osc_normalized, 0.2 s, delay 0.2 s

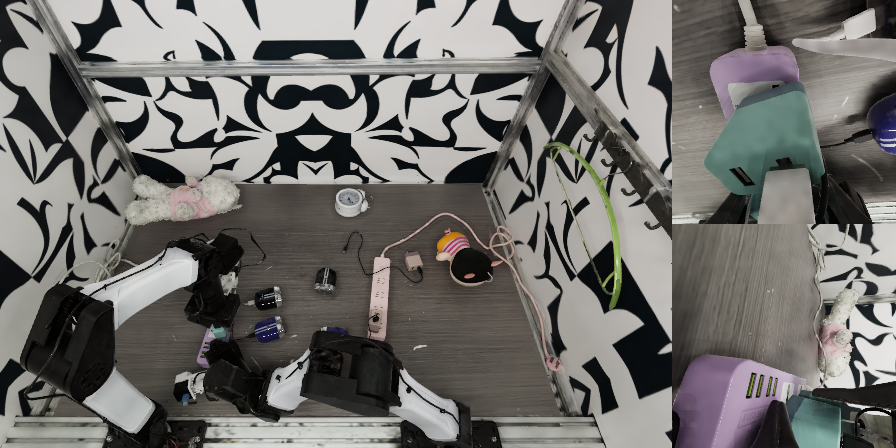R 189 213 41, 71 61 -36, 35 14 93, 0. L 227 204 67, -13 4 -99, -18 -98 -1, 46. Camera -132 -67 891, 63 0 -78, 0 -100 0

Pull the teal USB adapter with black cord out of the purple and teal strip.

[-0.016, -0.042, -0.115, -0.096, 0.027, 0.013, 1.00, 0.000, 0.000, 0.000, -0.004, -0.003, -0.009, 0.99]
